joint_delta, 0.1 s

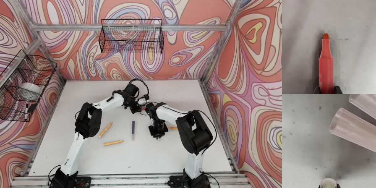R joints 29 108 68 -62 -2 15, 241 -161 21, -19 -6 -98, 25 -97 1, 14. L joints -34 141 115 -40 16 31, 447 -50 17, 17 -45 -88, -93 -38 2, 14. Camera -120 -54 878, 63 -1 -77, -1 -100 0

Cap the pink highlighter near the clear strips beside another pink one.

R498421528482478581486 L503416460456513483486
